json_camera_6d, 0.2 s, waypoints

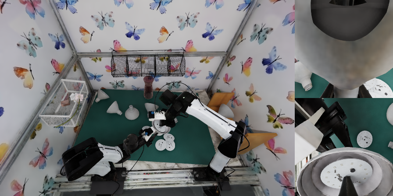R 82 159 728, -39 65 65, -6 -72 69, 0. L 50 208 775, 79 -40 47, 59 72 -37, 33. Camera 885, 1 -66 -75
{"right": {"position": [0.082, 0.159, 0.728], "rotation": [-0.920, -0.226, -0.321, -0.062, -0.725, 0.686], "gripper": 0.000}, "left": {"position": [0.050, 0.208, 0.775], "rotation": [0.195, -0.569, -0.799, 0.585, 0.721, -0.371], "gripper": 0.033}}

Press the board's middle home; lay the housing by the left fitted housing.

{"right": {"position": [0.078, 0.162, 0.732], "rotation": [-0.918, -0.229, -0.324, -0.060, -0.728, 0.683], "gripper": 0.000}, "left": {"position": [0.050, 0.208, 0.775], "rotation": [0.194, -0.569, -0.799, 0.586, 0.721, -0.371], "gripper": 0.000}}
